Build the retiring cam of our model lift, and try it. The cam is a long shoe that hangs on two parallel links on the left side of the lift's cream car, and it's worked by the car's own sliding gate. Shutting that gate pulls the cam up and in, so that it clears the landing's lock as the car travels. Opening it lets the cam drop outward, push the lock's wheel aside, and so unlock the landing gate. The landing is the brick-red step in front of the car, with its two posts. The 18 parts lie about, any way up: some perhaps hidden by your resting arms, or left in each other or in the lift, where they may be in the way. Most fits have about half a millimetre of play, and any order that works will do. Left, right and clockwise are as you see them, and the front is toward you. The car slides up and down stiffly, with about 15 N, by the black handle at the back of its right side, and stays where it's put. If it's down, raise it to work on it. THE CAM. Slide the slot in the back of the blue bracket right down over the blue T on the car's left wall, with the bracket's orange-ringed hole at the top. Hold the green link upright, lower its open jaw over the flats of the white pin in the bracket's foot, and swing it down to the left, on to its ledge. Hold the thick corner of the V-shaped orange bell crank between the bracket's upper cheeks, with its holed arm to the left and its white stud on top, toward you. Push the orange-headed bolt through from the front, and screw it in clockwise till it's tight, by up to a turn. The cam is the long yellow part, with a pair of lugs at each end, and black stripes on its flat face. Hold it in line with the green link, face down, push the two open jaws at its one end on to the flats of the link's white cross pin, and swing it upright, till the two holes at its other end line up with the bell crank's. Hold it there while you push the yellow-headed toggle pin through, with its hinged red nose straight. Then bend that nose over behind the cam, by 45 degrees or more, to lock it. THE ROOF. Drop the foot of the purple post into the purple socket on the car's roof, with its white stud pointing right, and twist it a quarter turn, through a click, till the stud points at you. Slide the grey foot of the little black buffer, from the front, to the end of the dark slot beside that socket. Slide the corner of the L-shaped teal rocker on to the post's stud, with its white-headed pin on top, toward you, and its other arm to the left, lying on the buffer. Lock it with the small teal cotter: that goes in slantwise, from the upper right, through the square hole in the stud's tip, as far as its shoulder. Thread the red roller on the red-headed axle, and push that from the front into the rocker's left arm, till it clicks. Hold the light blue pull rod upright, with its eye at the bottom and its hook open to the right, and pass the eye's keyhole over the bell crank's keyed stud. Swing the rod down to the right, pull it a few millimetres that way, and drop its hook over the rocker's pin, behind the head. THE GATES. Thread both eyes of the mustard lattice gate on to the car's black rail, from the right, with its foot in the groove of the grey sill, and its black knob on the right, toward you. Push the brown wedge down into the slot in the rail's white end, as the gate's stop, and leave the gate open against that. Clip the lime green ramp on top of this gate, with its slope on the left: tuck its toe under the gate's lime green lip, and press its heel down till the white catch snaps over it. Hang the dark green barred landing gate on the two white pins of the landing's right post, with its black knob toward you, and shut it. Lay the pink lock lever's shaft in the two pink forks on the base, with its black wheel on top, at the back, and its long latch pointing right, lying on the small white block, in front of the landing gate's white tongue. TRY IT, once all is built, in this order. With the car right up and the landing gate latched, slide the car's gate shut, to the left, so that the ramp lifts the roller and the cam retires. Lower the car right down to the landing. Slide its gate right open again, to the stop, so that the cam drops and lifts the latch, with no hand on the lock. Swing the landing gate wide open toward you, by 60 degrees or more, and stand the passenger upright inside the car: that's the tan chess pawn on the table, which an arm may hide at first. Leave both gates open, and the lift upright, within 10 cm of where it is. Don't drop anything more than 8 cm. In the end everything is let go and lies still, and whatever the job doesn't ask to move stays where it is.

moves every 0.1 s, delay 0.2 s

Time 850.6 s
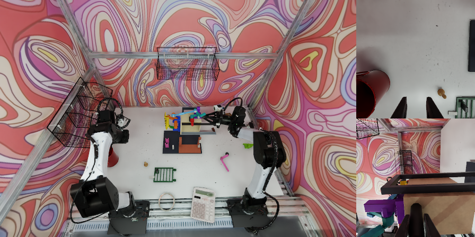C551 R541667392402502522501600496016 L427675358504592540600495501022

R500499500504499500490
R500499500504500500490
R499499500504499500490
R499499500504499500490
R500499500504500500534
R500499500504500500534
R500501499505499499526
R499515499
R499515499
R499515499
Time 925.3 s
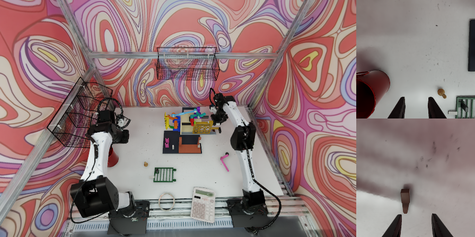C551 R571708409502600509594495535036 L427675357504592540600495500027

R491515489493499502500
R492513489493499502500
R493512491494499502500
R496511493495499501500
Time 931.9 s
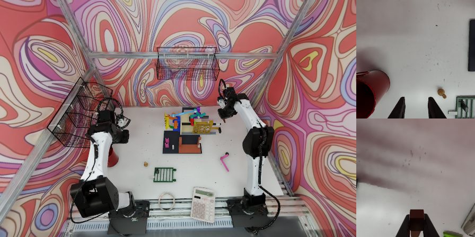C551 R579682407503593536596487525014 L427675357504592540600495500027

R528448476530511493490
R520442478536509492490
R513447494533507494490
R504445506534505496490
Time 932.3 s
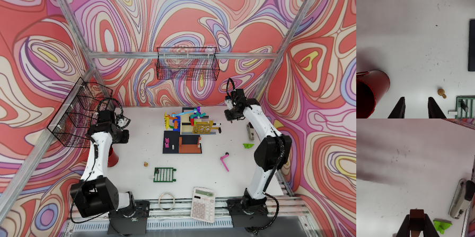C551 R586675395511586549596478517014 L427675357504592540600495500027

R495445511535503498490
R490444505536502499490
R488434503539502500490
R487424505542502502490
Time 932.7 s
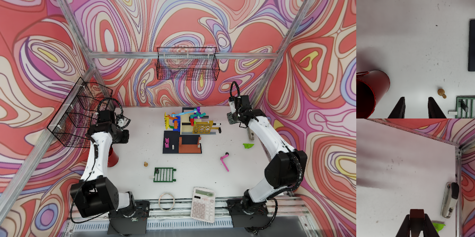C551 R584668391513574566595472513014 L427675357504592540600495500027

R486422504542502504490
R485425501541502506490
R485428498540502508490
R484433492539503511490
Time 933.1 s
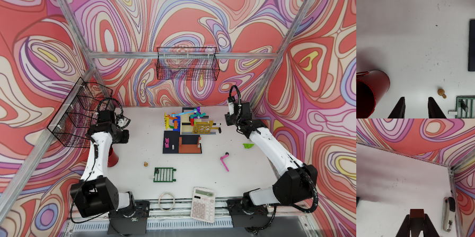C551 R577656390509552585595470508014 L427675357504592540600495500027

R483435488539503514490
R481446482538503518490
R481455478537503521490
R491459484530504518490
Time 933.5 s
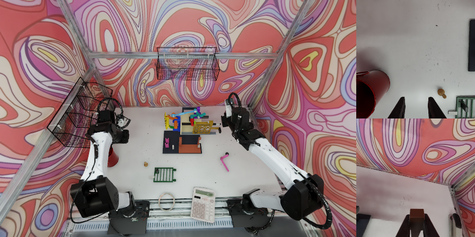C551 R567649386502531595597475506014 L427675357504592540600495500027

R496463485526505518490
R501464486524505518490
R499471482521504518490
R501475484519504516490
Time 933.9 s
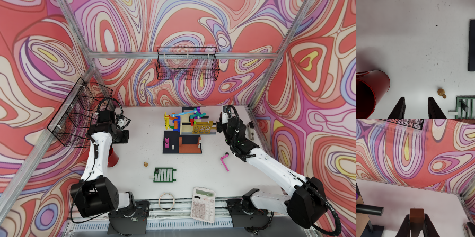C551 R561650381498516599599483504014 L427675357504592540600495500027

R505473488517504515490
R507473490516505514490
R508471492515505513490
R508473493514504512490
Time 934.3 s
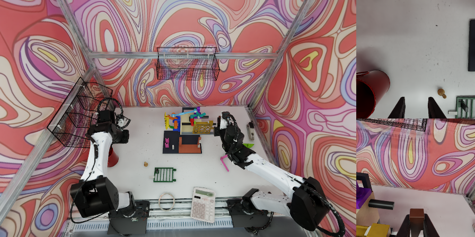C551 R558653377497511599599489504014 L427675357504592540600495500027

R510476494512504511490
R510479495511504510490
R509482495510504508490
R509484496509504508490
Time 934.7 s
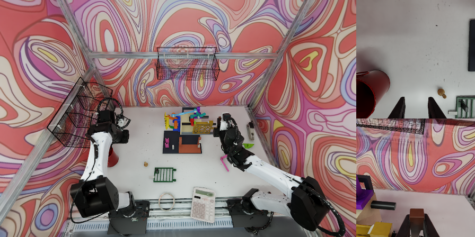C551 R558653376497507600600493503014 L427675357504592540600495500027

R509483496509504507490
R508483496508504506490
R508483497507504506490
R508483497507503506490
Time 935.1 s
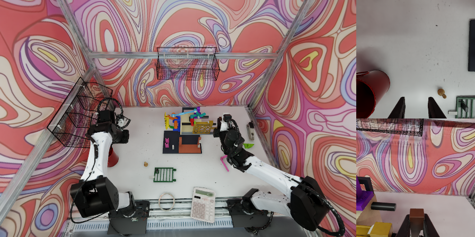C551 R558653376497505600600494503014 L427675357504592540600495500027

R508484497507503506490
R507484497507503506490
R506484498506502505490
R505485498505502504490
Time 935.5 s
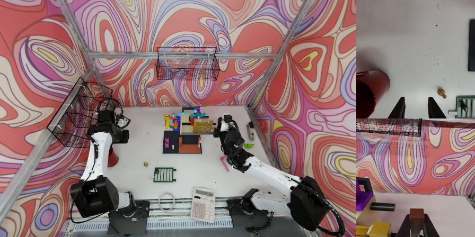C551 R559653376499503600600496501014 L427675357504592540600495500027

R503490499503501502490
R501495500
hold
hold
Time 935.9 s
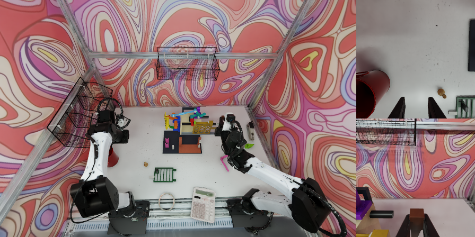C551 R560649375501499600600499499014 L427675357504592540600495500027

hold
R498503502498499500490
R496505503496499500490
R495506504495499500490
R494508505493499500490
R492509506493499499490
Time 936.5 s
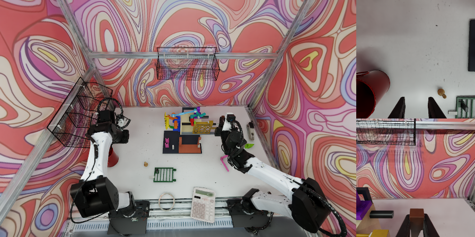C551 R560649375501500600600500499014 L427675357504592540600495500027

R492512506492499499490
R492512505493499498490
R494510503495499498490
R494507502496499499490
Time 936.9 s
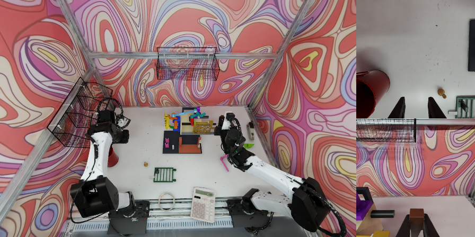C551 R559650376501504600600500499014 L427675357504592540600495500027

R495505502497499499490
R495505502497500499490
R495504502
R496503502
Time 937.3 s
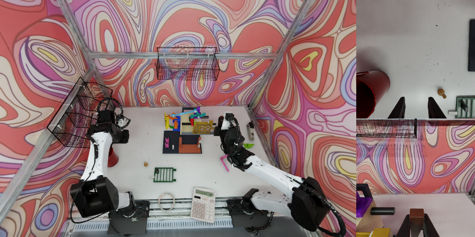C551 R559651376501506600600500499014 L427675357504592540600495500027

R499503501
hold
hold
hold
